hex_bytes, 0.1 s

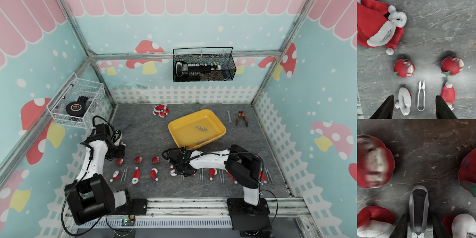R 22 868 308, -6 98 19, 100 6 1, 30. L -334 762 357, -1 98 20, 100 1 1, 50. Camera 884, 0 78 63, 100 0 0

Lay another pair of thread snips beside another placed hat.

800800800800800800A90800800800800800800768
